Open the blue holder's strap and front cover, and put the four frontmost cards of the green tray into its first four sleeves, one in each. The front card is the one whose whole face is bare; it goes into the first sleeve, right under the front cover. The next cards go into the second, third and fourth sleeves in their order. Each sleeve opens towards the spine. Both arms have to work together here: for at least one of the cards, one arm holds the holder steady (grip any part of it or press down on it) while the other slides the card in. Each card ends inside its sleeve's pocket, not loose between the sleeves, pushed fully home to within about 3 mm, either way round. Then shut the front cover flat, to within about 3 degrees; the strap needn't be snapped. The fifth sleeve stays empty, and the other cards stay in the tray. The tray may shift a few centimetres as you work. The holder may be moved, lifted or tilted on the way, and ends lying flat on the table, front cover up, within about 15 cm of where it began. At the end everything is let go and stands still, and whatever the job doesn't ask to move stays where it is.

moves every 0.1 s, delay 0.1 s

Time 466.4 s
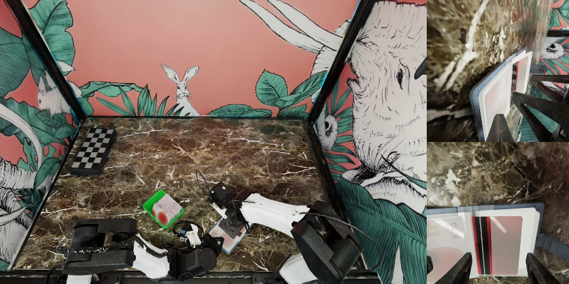C551 R523716332504598521567482572060 L513719316559552561536415538000

R500498503 L496504499
R500499503 L496504499
R499499502 L496504499
R499499502 L497504499
L497504498
R500501502497499503500 L497504498
R500503502494499506500 L497504498
R500504503491498508500 L496504499
R497505502490496510500 L496504499
R495506501492496508500 L496504499
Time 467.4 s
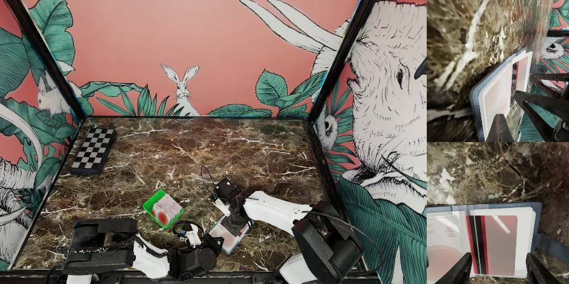C551 R524716333498599515568490573060 L513719316559552561536415538000

R495508498494496505500 L496505499
R495507498497497503500 L496505499
R496506499498498502500 L497504498
R498506499 L497504498
R499507498 L497504498
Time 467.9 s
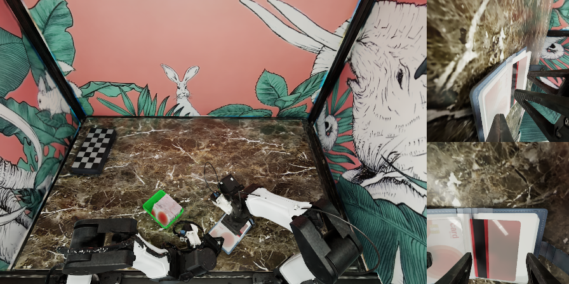C551 R523717333493599512566495575060 L513719316559552561536415538000

R499507498 L496504499
R500507498 L496505499
R500507498 L496504499
R500506497 L497504498
R501505497 L497504498
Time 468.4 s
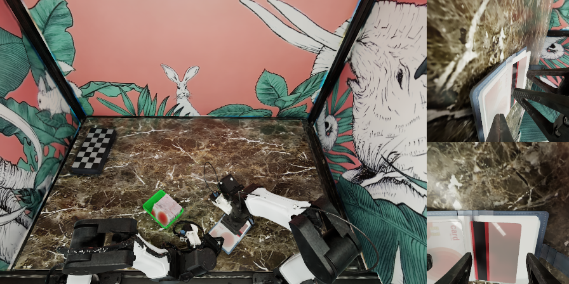C551 R523718333493599511566496575060 L513719316559552561536415538000

R501504498 L496504498
R501503498 L496504499
R502503498 L496505499
R502501498 L496504499
L497504499
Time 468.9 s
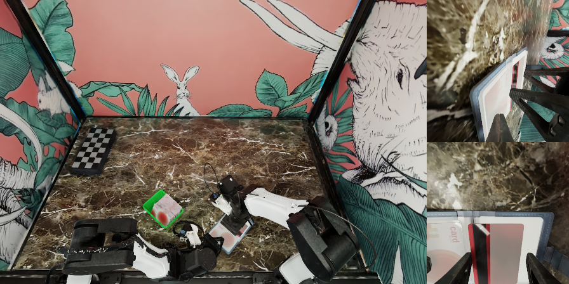C551 R523719333493599510566497575060 L513719316559552561536415538000

L497504498
L497504498
L496504499
R502500502 L496504499
R503500503501500499500 L496505499
R505500505502501498500 L497504498
R506500506503501497500 L497504498
R507500508504501496500 L497504498
R508500509504501496500 L497504499
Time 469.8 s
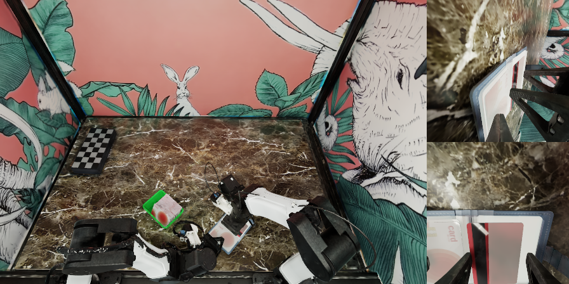C551 R523719333493599510566497575060 L513719316559552561536415538000

R509500511505501495500 L496504499
R510500512505501495500 L496504499
R508500510504500496500 L496504499
R505500507503500497500 L496504499
R503500505503500497500 L497504498
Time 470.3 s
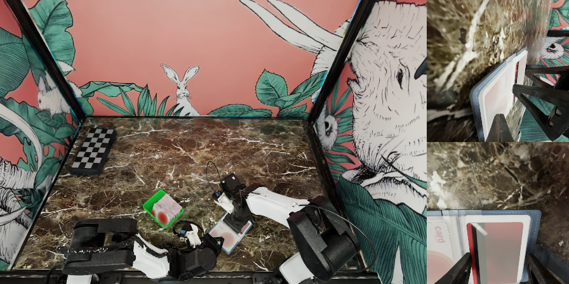C551 R525719335495599513566494575060 L513719316559552561536415538000

R503500504503500497500 L497504498
R503500504503500497500 L497504498
R503500504502500497500 L496504499
R502499504 L496504499
R502499504 L496505499
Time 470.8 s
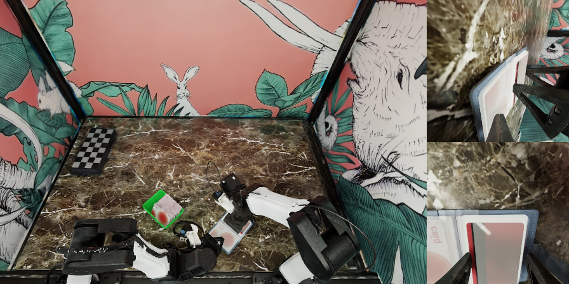C551 R526719335496599513566493575060 L513719316559552561536415538000

R502499504 L497504498
R502499504 L497504498
R501498504 L497504499
R501498504 L496504499
R501498504 L496504499
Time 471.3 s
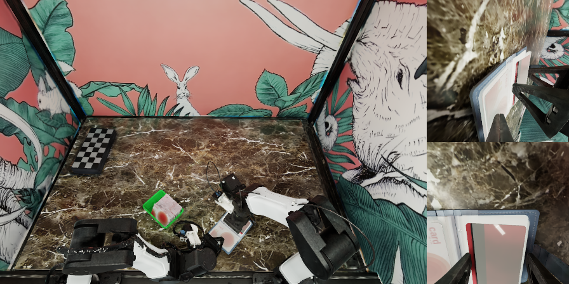C551 R526719335497599513566492575060 L513719316559552561536415538000

R501498503 L497504498
R501498503 L497504498
R501498503 L497504499
R500498502502501500506 L496504499
R499498501502501500506 L496505499
R498497499499501503500 L497504498
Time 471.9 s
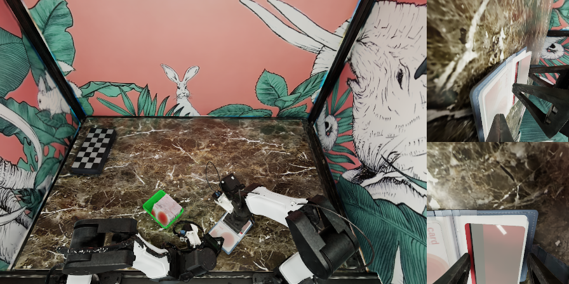C551 R526719336498599514566490575066 L513719316559552561536415538000

R497495497495501506500 L497504498
R497491497489501511500 L497504498
R498488496484500516500 L496504499
R498487496480499519500 L496505499
R496489495479498521500 L496505499
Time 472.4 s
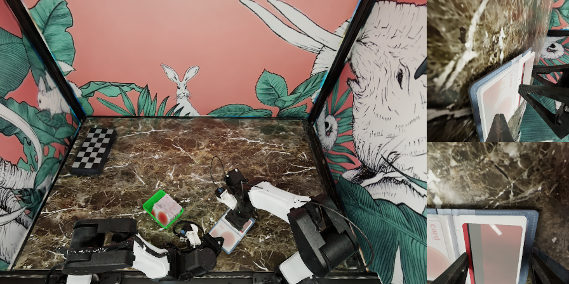C551 R527716336489599503568505574066 L513719316559553561536415538000

R495489495479498522500 L496505499
R493488494479497523500 L497503500
R491490491478497525478 L497503500
R489492486476496527478 L497503500
R488493482473497529488 L497503500
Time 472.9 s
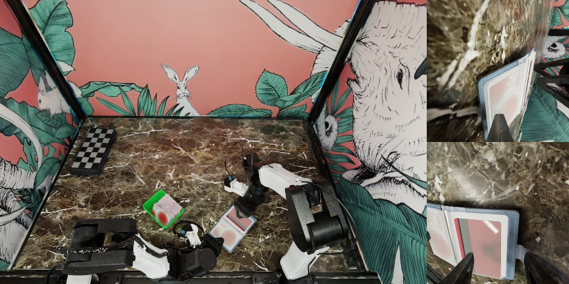C551 R532715341474595484566530569045 L512719316559553561536415539000

R486491482473497530500 L497503500
R486489483473499530500 L497503500
R487487483473500530500 L497503500
R487485484473501530500 L497503499
R488484485473502529500 L497503499
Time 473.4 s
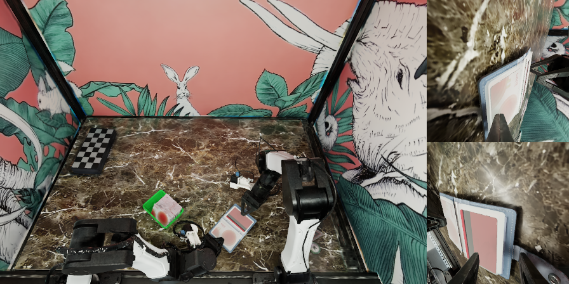C551 R534716342454579460553561559045 L512719316559553561536415539000

R486484485479502524500 L497504500
R484486484484503518500 L496504500
R484488484489504514500 L497504500
R484489485489505512500 L497504499
R484489486490506511500 L497504500
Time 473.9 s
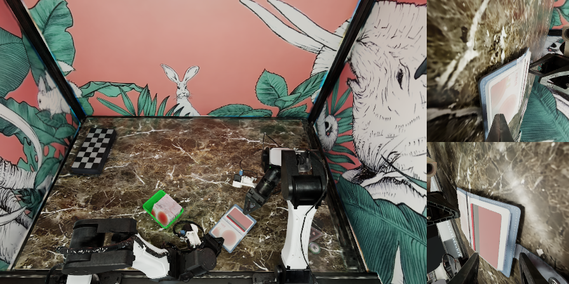C551 R534716342447569451543572554045 L512719316559553561536415539000

R484490487489506510500 L497504500
R484490487489506510500 L497504500
R484490487489506510500 L497504499
R485490488491506509500 L497504499
R487491492493506508500 L497504499
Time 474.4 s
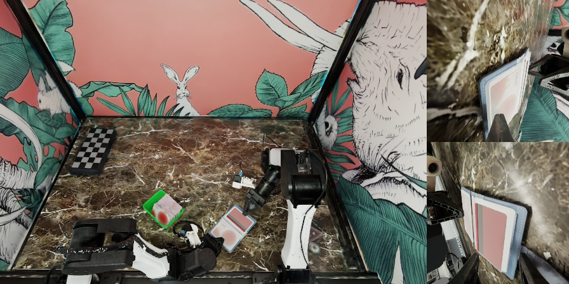C551 R533715340444565448542576550045 L512719316559553561536415539000

R488491495495506507500 L497504500
R489492498497505506500 L497504500
R492494500498504505500 L497504500
R495496501499503503500 L497504500
R497498502 L497504500
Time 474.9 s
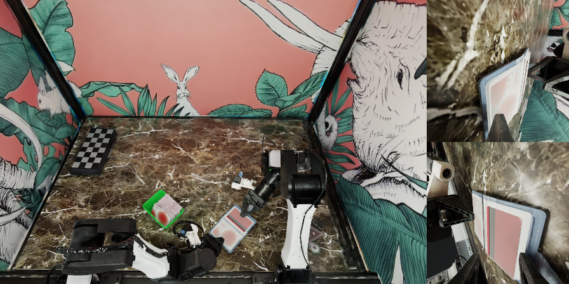C551 R531713338438559448540580545045 L512719316559553561536415539000

L497504499
L497504499
L497504499
L497504500
L497504500
L496504500
R501502501 L497504500
R501502501 L497504500
R501502501 L497504499
R501503501 L497504499
R501502501 L497504499
R501502501 L496504500
R501502501 L497504500
R501502501 L497504500
R501502501 L497504500
R501502501 L497504500
R501502501 L497504500
R501502501 L497504499
R501502501 L497504499
L497504499
L497504500
L496504500
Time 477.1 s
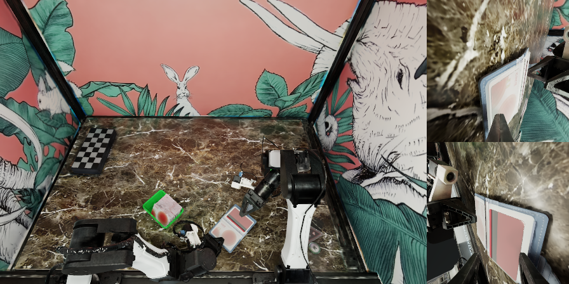C551 R530713338437558449540581544044 L512719316559553561536415539000

L497504500
R500502501 L497504500
R500502501 L497504499
R501503501 L497504499
R501503501 L497504499
R501503500 L496504500
R500503500 L496504500
R500503500 L497504500
R500503500 L497504500
R501503501 L497504500
R501503501 L497504500
R500503501 L497504499
R500502501 L497504499
R500502501 L497504500
R500502501 L497504500
R500502501 L497504500
R500502501 L497504500
R500502501 L497504500
R500502501 L497504500
R500502501 L497504499
R500502501 L497504499
R500502501 L497504499
R500502501 L497504500
R500503501 L497504500
R500503501 L497504500
R500504501 L497504500
R500504501 L497504500
R500504501 L497504499
R500504501 L497504499
R500504501 L497504499
R500504501 L496504500
R500504501 L497504500
R500504501 L496504500
R500504501 L497504500
R500504501 L497504499
R500504501 L497504499
R500504501 L497504500
R500504501 L497504500
R500504501 L497504500
R500504501 L497504499
R500504501 L497498500
R500504501 L497493500
R500504501 L499493503
R500504501 L502493505
R500504501 L504496505
R500504501 L505499506
R500503501 L505503505
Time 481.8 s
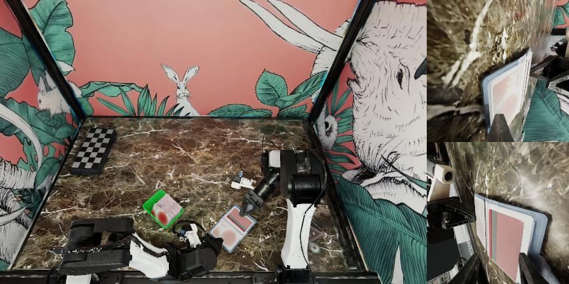C551 R530713338437558449540581544044 L512719316558555560539417539000

R500503501 L505506505
R501500501501502500500 L505506505
R502497501501503500500 L504506505
R501497501 L503506504
R503496501 L503506504
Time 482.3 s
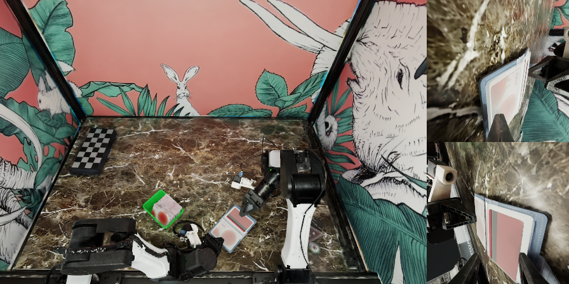C551 R530713339437558449540581543044 L512719316559554561537416539000

R505494502 L502506504
R506495503 L503506504
R506495503 L502506504
R502490499498502501500 L503506504
R501489498497502502500 L502506504
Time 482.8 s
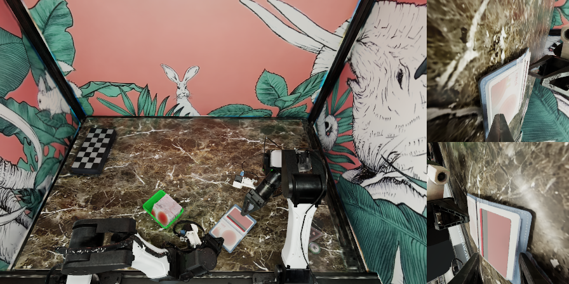C551 R532715340438562451541578546044 L512719316559554561537416538000

R501489498497502502500 L502506504
R501489497497501502500 L503506504
R500489497497501502500 L502506504
R500489497497501502500 L502506504
R500489497497501502500 L502506504
R499489496497501502500 L502506504
R498490495497501502500 L502506504
R497491496497501502500 L502506504
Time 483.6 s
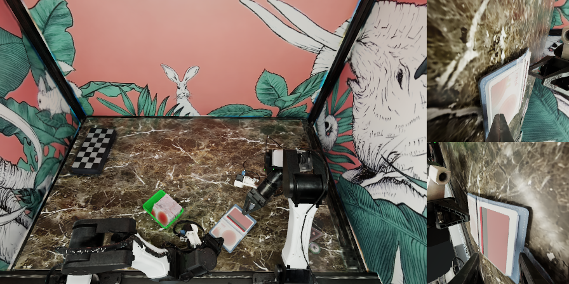C551 R533714340438561451542579545044 L512719316559554561537416538000

R497493498 L502506504
R497495500 L502506504
R498496501 L502506504
R498498502 L502506504
R499498502 L502506504
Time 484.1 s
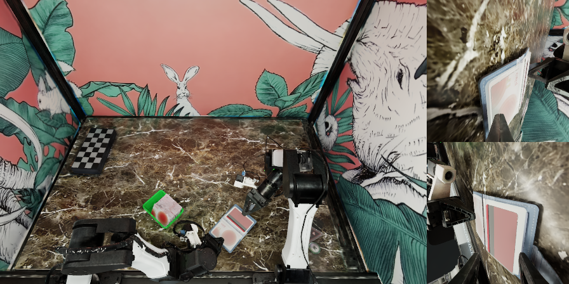C551 R532713339437559450541581543044 L512719316559554561537416538000

R499499502 L502506504
L502506504
L502506504
L502506504
L502506504
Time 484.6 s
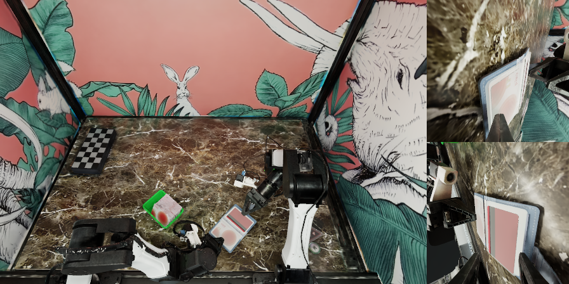C551 R532713339436558450541581543044 L512719316559554561537416538000

L502506504
L502506504
L503506504
L503499504
L503492504
L504488504
L504484505
L506485508
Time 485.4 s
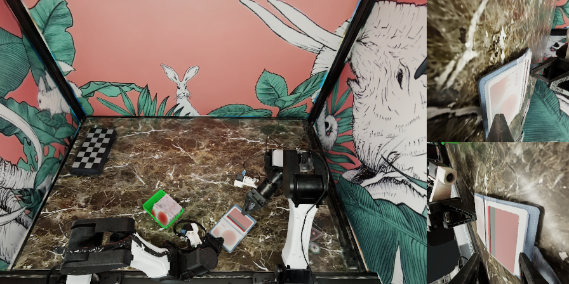C551 R532712339436559450541581543044 L512719316558556560540417539000

L509485510501499497500
L510487511502499496500
L510489511503498495500
L510492511503498495500
L510495511503498495500
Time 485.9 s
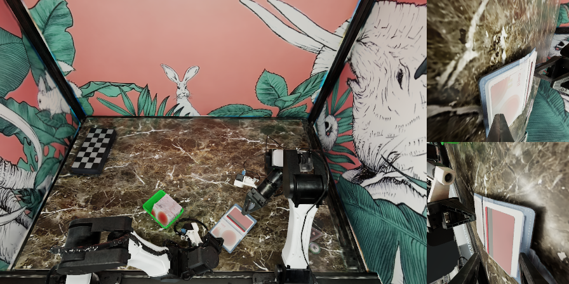C551 R532713340436559451541580543044 L512719316557558559542418540000

L510497511503498495500
L509500510502498495500
L508504509502499496500
L507506509501499497500
L505506508
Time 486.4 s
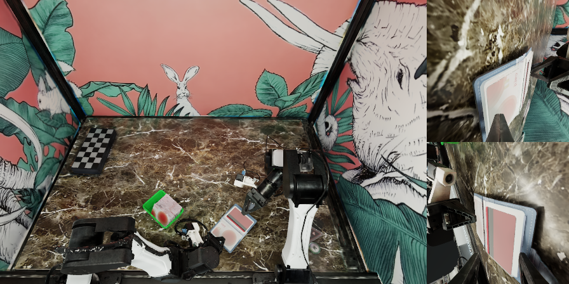C551 R532713340436559451541580543044 L514719317558554560538416538000

L503507507
L502507506
L502507506
L501507506
L501507506
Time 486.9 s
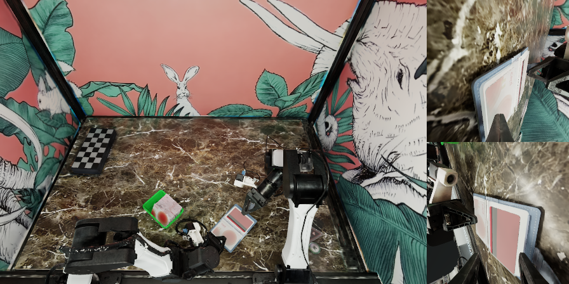C551 R532713340436559451541580543044 L514719317559553561537415538000

L501507505
L501507505
L501507505
L501507505
L501507505
L501507505
L501507505
R502500499 L501507505
R504499499 L501507505
R504501499 L501507505
R504502499 L501507505
R503504499 L501507505
R503505498 L501507505
R502506498 L501507505
R502506498 L501507505
R502506498 L501507505
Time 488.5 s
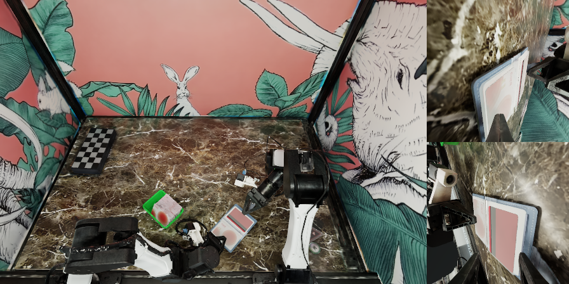C551 R533713340436559452541580544044 L514719317559553561537415538000

R502506497 L501507505
R502506497 L501507505
R502506497 L501507505
R502506497 L501507505
R502505496 L501507505
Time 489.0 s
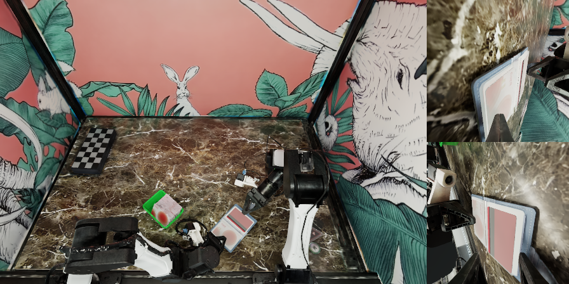C551 R533713340436560452541580544044 L514719317559553561537415538000

R502505496 L501507505
R502504496 L501507505
R501503498 L501507505
R501502499 L501507505
L501507505
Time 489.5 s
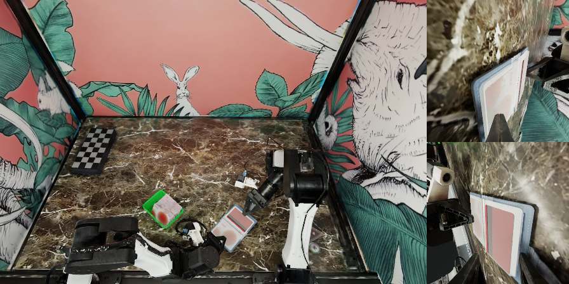C551 R533714340436559451541580543044 L514719317559553561537415538000

L501507505
L501507505
L501507505
L501507505
R496500500 L501507505
R492500501 L501507505
R488501501 L501507505
R486501502 L501507505
R485498500 L501507505
R487496498 L501507505
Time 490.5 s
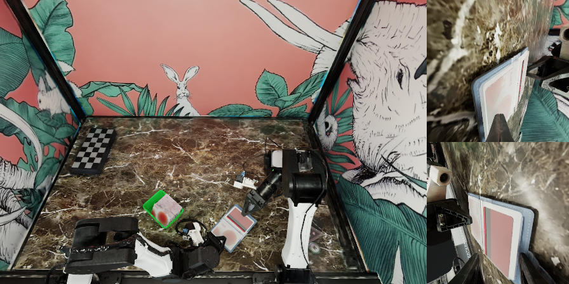C551 R532715340437560450541580544044 L514719317559553561537415538000

R488494498 L501507505
R487493497 L501507505
R486491495 L501507505
R484489493 L501507505
R483486491 L501507505
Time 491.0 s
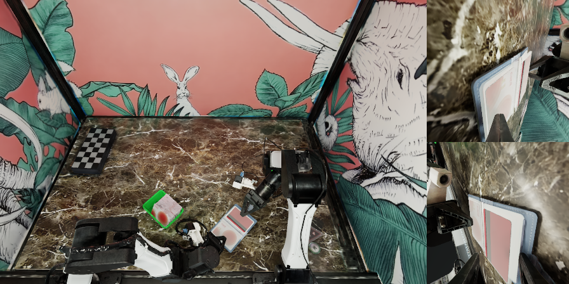C551 R531715339437560451542579544044 L514719317559553561537415538000

R483484491 L501507505
R484482493 L501507505
R484481492 L501507505
R485483494 L501507505
R487486496 L501507505
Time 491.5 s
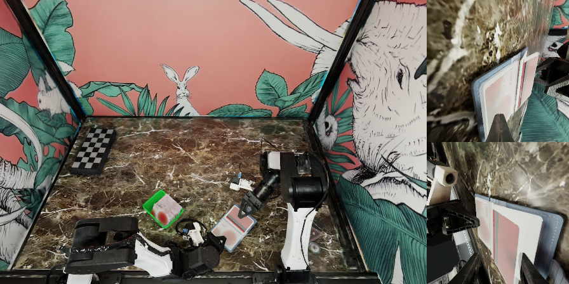C551 R528712336438561450542579545044 L514719317559553561537415538000

R489488498 L501507505
R489489499 L501507505
R490489499 L501507505
R490489499 L501507505
R491490499 L501507505
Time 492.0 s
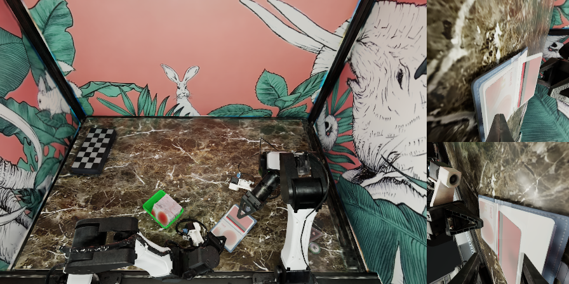C551 R527711336437560450542580544044 L514719317559553561537415538000

R495493499 L501507505
R499495500 L501507505
R501498500 L501507505
L501507505
L501507505
